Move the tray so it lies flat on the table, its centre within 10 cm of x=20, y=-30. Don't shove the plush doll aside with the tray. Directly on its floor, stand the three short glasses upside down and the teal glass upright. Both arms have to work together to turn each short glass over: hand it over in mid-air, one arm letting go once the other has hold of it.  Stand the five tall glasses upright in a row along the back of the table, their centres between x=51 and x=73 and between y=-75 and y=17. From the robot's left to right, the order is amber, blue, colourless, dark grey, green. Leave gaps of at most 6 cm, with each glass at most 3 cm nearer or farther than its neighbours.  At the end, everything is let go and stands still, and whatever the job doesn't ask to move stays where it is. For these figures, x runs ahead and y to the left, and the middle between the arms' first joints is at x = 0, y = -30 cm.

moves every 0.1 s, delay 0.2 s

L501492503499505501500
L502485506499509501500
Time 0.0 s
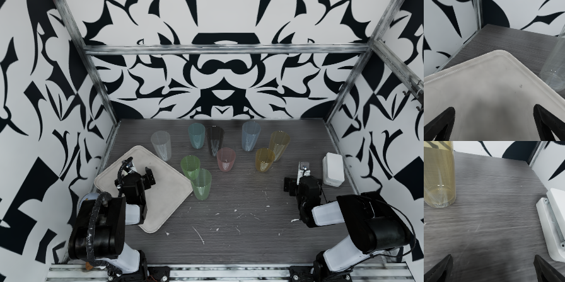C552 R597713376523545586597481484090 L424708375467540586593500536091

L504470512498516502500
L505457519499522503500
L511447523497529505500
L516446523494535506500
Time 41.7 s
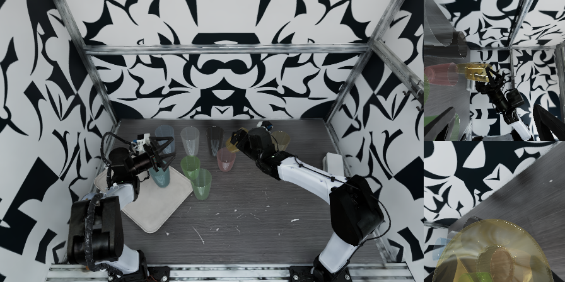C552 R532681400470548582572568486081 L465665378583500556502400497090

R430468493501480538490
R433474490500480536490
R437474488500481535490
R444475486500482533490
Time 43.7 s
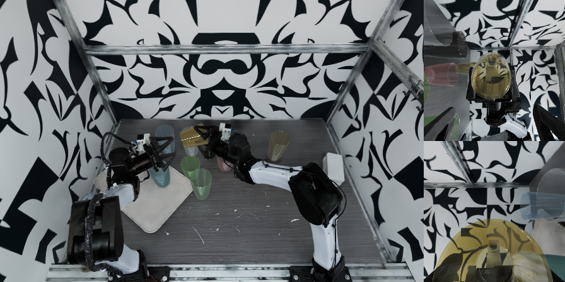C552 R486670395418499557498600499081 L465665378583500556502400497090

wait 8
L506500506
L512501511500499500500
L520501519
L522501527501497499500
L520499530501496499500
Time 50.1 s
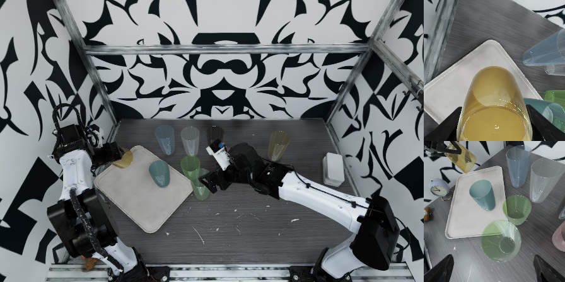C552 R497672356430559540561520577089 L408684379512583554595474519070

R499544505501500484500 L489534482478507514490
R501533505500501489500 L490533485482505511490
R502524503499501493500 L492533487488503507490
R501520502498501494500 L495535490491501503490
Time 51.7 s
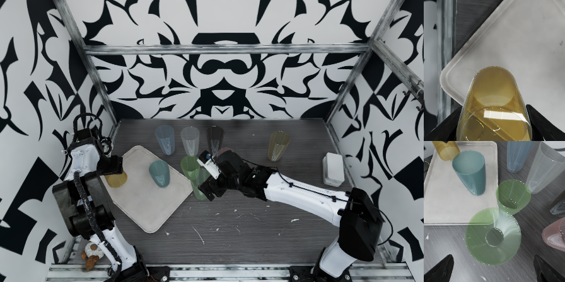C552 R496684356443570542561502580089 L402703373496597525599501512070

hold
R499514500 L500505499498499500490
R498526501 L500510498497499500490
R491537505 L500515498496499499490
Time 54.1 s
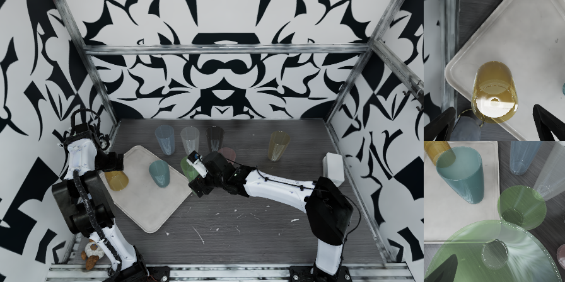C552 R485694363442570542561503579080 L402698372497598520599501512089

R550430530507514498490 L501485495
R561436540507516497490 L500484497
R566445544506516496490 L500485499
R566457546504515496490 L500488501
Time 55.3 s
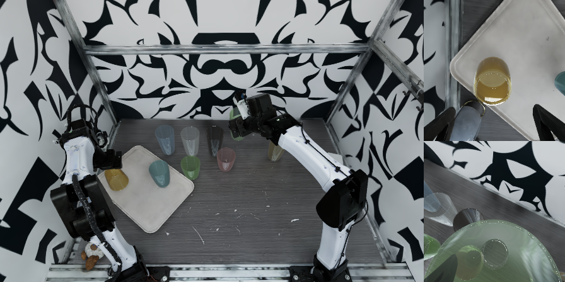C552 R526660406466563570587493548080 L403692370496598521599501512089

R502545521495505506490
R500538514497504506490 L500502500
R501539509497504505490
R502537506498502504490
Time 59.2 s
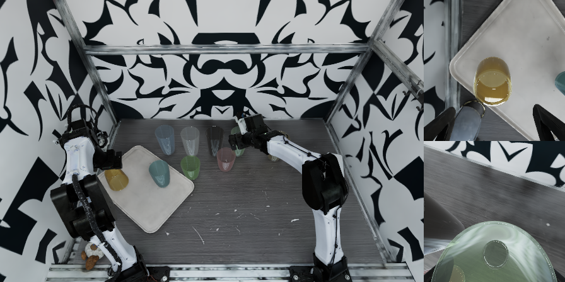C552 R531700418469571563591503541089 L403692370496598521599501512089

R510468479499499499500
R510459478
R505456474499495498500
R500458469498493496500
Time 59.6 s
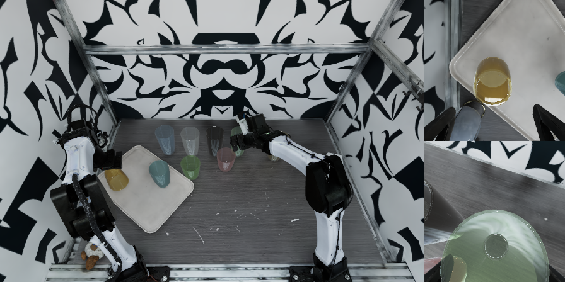C552 R533696415469572563591504541089 L403692370496598521599501512089

R481467463497489494500
R463469459498487494500
R443480454499485495500
R436491452499485495500
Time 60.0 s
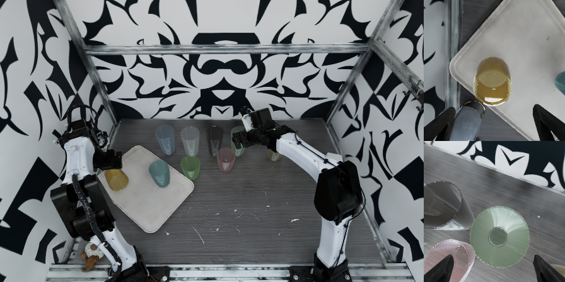C552 R533686410468572561590503544089 L403692370496598521599501512089

R439503454500487497500
R442508458501489498500
R448515464502492500500
R451523467502494501500
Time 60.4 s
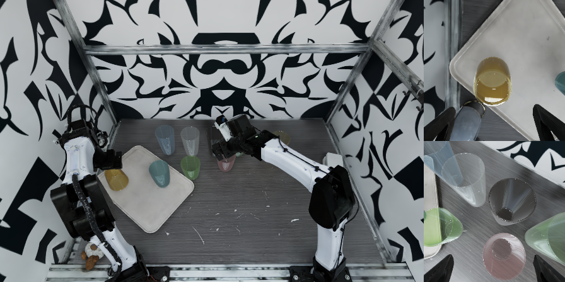C552 R511683395458574553580502560089 L403692370496598521599501512089

R457531472501495501500
R461532478501496501500
R468533489
R473532496
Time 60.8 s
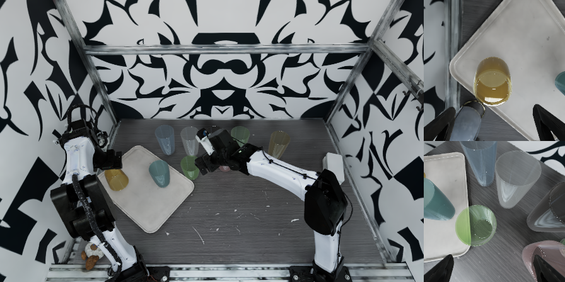C552 R491687381450571549572503569089 L403692370496598521599501512089

R484524501
R492515502
R496505502
R498502502
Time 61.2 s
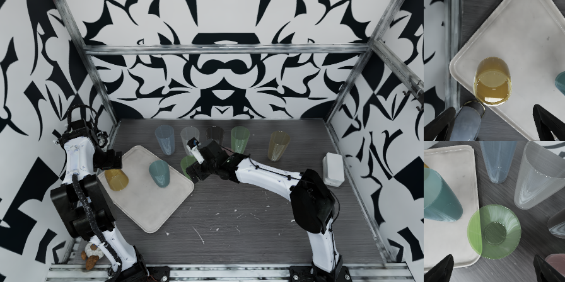C552 R484695378449571548570503571089 L403692370496598521599501512089

R498503500
R498504499
R499503499
hold
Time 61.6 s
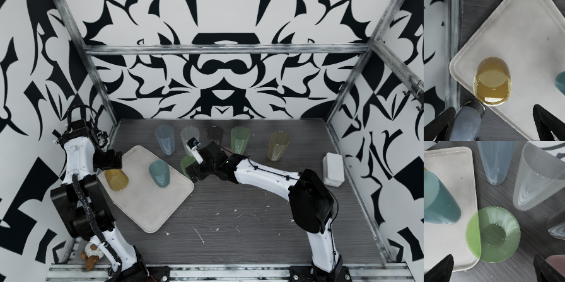C552 R483696379449571550572502570089 L403692370496598521599501512089

hold
R500498501
hold
hold
hold
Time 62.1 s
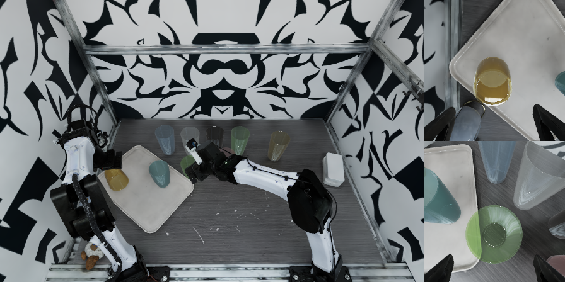C552 R483697379450571550572502570089 L403692370496598521599501512089

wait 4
R500513500
R499525501
R494536506
R490544510
R486537515
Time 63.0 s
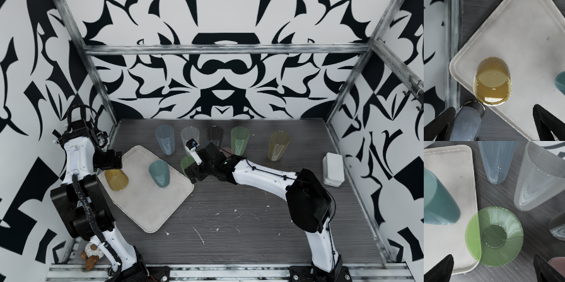C552 R482699379450571550572502570089 L403692370496598521599501512089

R482523519
R481503520502500504500
R483491518503499505500
R491492510502499504500
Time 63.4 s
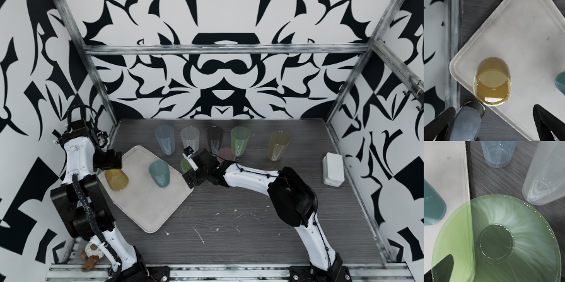C552 R479713383452574548572502570089 L403692370496598521599501512089

R497498506
R500502503
R500502502
R500502502
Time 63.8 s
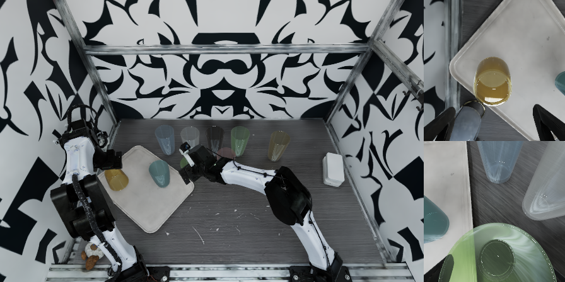C552 R475711386450571550572502570089 L403692370496598521599501512089

R500501502
R500501502
R500501502
hold
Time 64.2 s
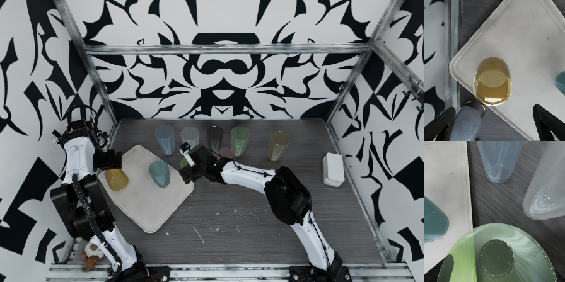C552 R475711386450571549572503570089 L403692370496598521599501512089

hold
hold
hold
hold
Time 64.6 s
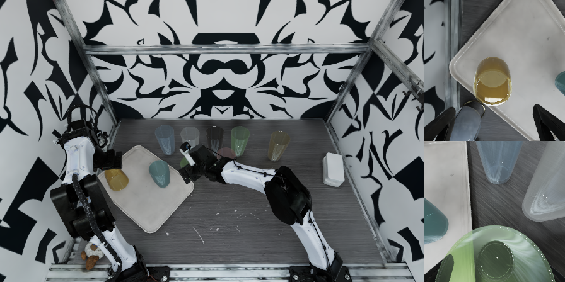C552 R475711386449570549571503570089 L403692370496598521599501512089

hold
R501502499500500499466 L504497501503497498500
R500502499500500499466 L508495502506495496500
R500502499500501499474 L515490503512491493500
R500502500500500499474 L520481506518489490500
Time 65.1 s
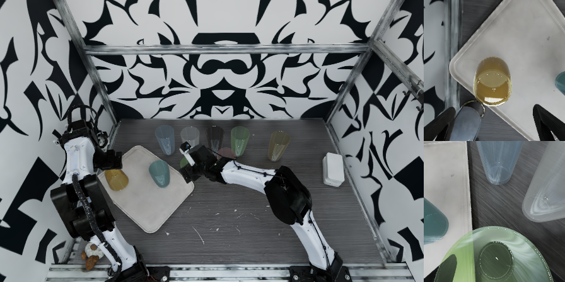C552 R475711386449570549571503570082 L403693370497598520599501513089

R501495500500500499474 L526469510526486488500
R501487499 L529463515531484486500
R501475499499500501490 L532463517533483484500
R501462499498501503490 L534462520535483482500
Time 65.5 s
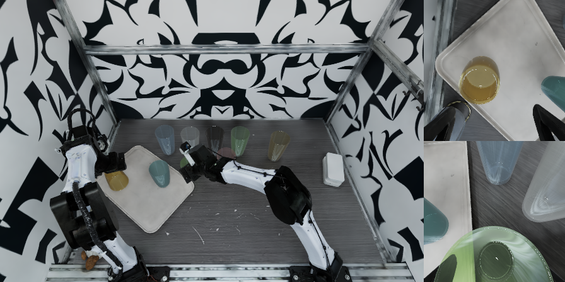C552 R475711386449570549571503570082 L409692369502595532597490523090

R501456500495502511490 L536460522537484482500
R502451502493504519490 L536457523538485481500
R505445503489506527490 L538454524539486481500
R506439503488506533490 L538451524540487481500
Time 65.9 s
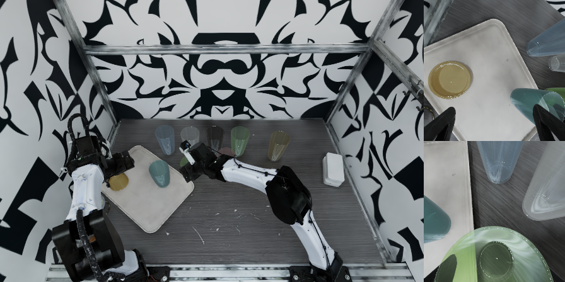C552 R476709386449572546571506570082 L419686370508582557588468534090

R505434504487506537490 L542449522541489480500
R504433504487506540490 L543446519542491479500
R505433504486505540490 L548445516542493477500
R507433504486504540490 L552445512541495475500
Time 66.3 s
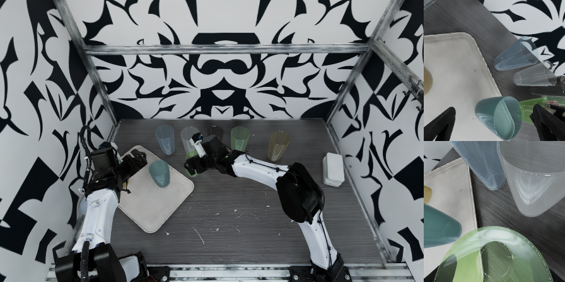C552 R481702388436565541573533560082 L433680372513559580577443530090

R510432505486504540490 L559450506537499472500
R514431505486504540490 L563454499534503469500
R519431505486504540490 L561461492527507467500
R522430505486503539490 L559467488520511466500
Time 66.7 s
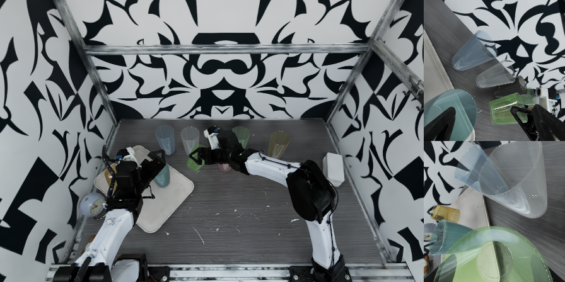C552 R487695392422549538562564545082 L453677372525531592561421510090

R526433503486503538490 L551473487512512466500
R529435501487502536490 L547478486507513468500
R527445489488502534490 L540480486503512470500
R524452480489502531490 L536483487501511473500
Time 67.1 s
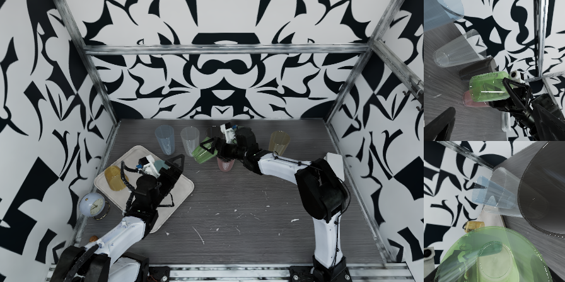C552 R497689396413531538541588525082 L473677367543513589536407497090

R512459470490502529490 L530483488500510476500
R501461466492502527490 L527484489499509479500
R493459467494502525490 L516482493501506484500
R488458469496503523490 L509481496503503489500
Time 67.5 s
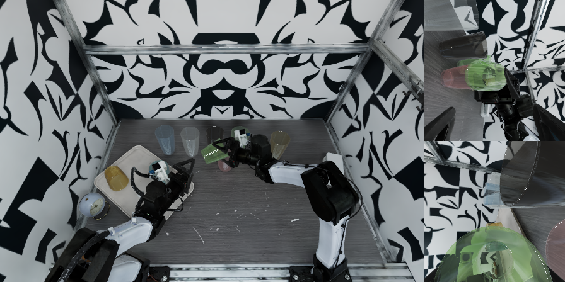C552 R506688392410518540523597507082 L482678364554508584516401500090

R491455480500502518490 L503482497504502493500
R497456491504503514490 L503484497505502495500
R502459499506503510490 L503485497505502496500
R503464499506502508490 L503485497505502496500
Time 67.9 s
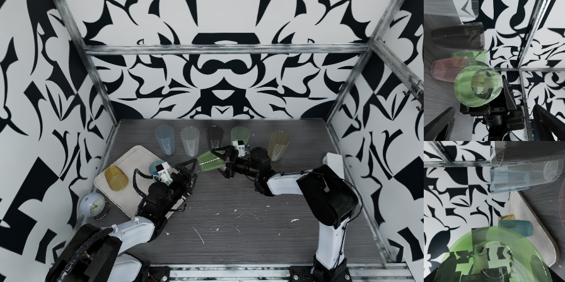C552 R502688382408508539506600494082 L485678363557505582505400503090

R502468497506501506490 L503488498504502497500
R502470497505501506490 L502491498503501498500
R502473498505501505490 L501494498
R501483498504501503490 L501496499
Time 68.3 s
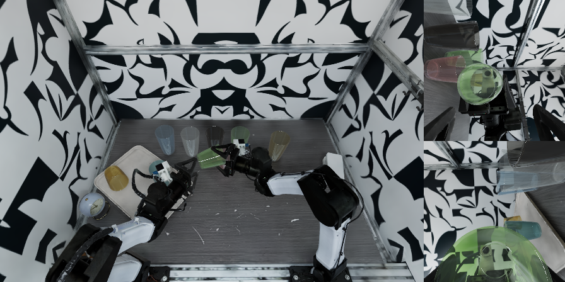C552 R502684382409504541502600495082 L486675362558501582502400500090

R500496499
R499504499
R498505499
R498504499
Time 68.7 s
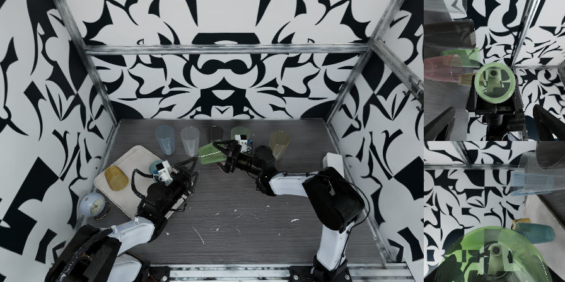C552 R503677382409498542497600500082 L486674362558499581502400498090

R498504499
R499504500
R499504500
R499504500
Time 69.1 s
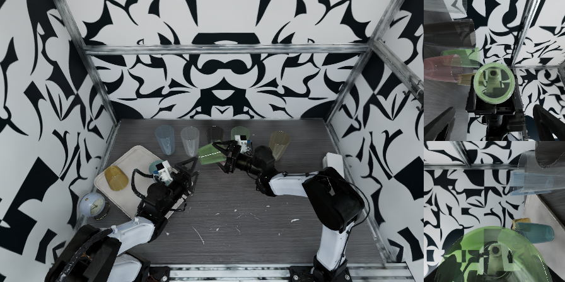C552 R503677382409498542498600500082 L486674362558499581502400498090

R500504500
R500504500
R500504501 L506501509
R500503501 L512501519500501500500
R500503500 L519500529
R500503500 L521494535503500498500
R500502501 L520488530504500498500
L516488526504499498500
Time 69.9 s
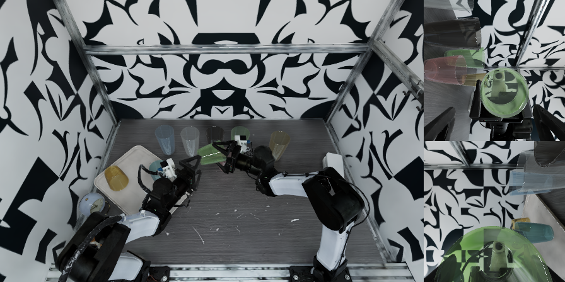C552 R503678382409498542498600500082 L490677367559503580503400501090

L508489517503499498500
L503493511503498498500
L500496507
L499497506
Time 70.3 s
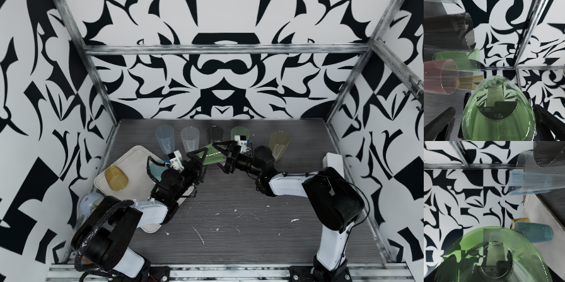C552 R503678382409498542498600500082 L495675374560501580502400499090

L500497505
L500497505
L500498505
L500497503
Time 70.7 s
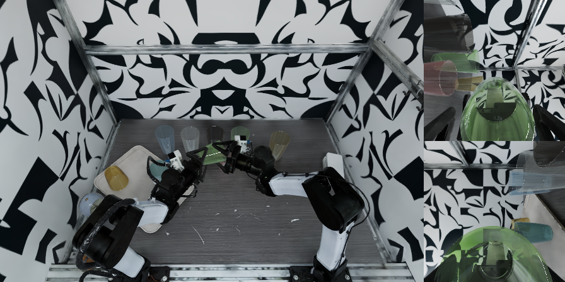C552 R503678382409498542498600500082 L495675374560500580502400498090

L500497502
hold
hold
hold
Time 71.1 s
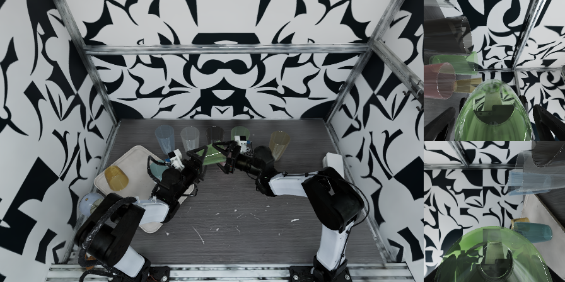C552 R503679382409499542498600500082 L495674375559499581501400498090

hold
hold
L500502500499501500460
L500502500499501500460
L500501500500501500472
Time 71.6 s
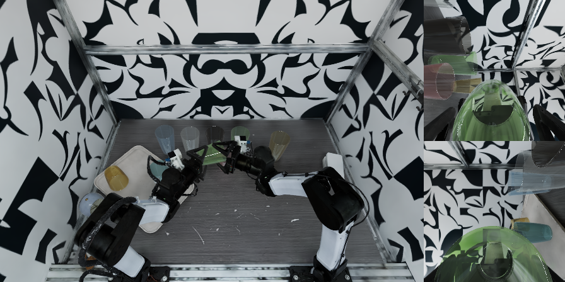C552 R503678382409499542498600500082 L495674375559498581501400497081

R500499500 L500500500500500500474
L500500500500500500474
L500500500500500500474
R500499500499500500514
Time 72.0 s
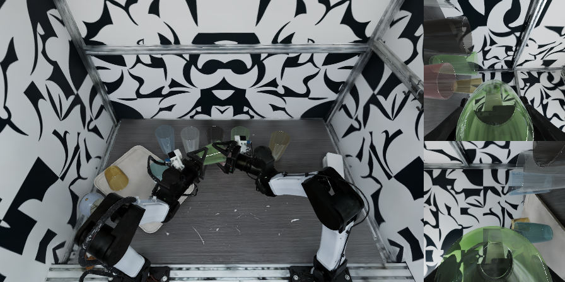C552 R503678382409498542498600500082 L495674375559499581501400498071

R501499500499500500508
R501499500499500500507
hold
R508498497
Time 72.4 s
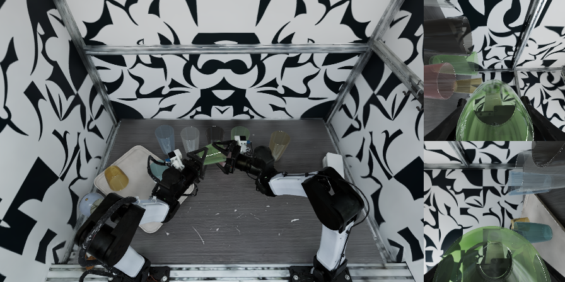C552 R503679382409499542498600499089 L495674375559499581501400498071

R516497495
R531498491 L498502497500500503490
R544497487 L496504494501501506490
R555503489504502496500 L491506488502501512490
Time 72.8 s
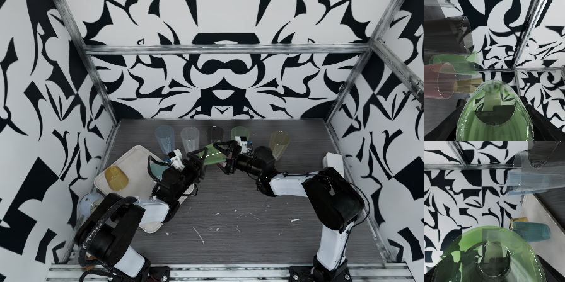C552 R505679382409500542499600498089 L495675375559499581501400498071

R558510492508504491500 L487508482502501517490
R562517496512508482500 L481513475502501524490
R564523499514510475500 L477521472501501530490
R566519495513512470500 L473530467498501536490
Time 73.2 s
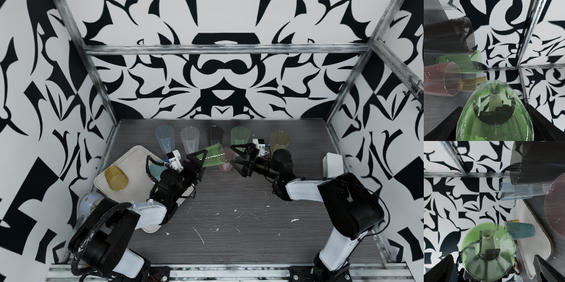C552 R520681381412503547503600499089 L494675373560502580508400497071

R567515491512512467500 L470536464496500540490
R566510485509513465500 L466540462493500542490
R566510483506514463500 L462545462490498543490
R564513480502514462500 L454550463487497544490
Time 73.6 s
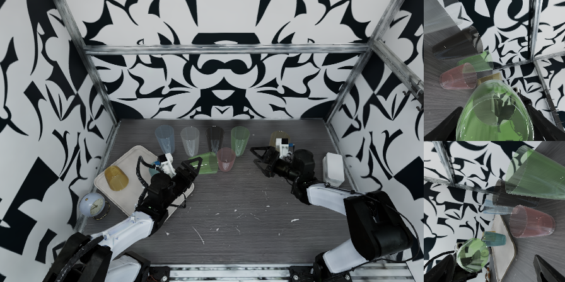C552 R545682381423518561531594512089 L487674363557515581537407491071

R563516478499514461500 L450552463484496545490
R561515478497513461500 L444549465482496544490
R560508479497512460500 L442542466481496543490
R558502480498511460500 L436533470481497542490
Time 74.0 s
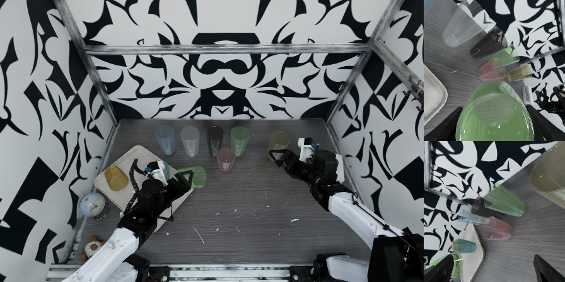C552 R565678376443535575563577512089 L477681353545538581567426497071

R557500479498511460500 L433529472480499541490
R554501479497510462500 L432527479478500539490
R552500480497510464500 L435524483478502537490
R547499482497509467500 L442523491479505533490
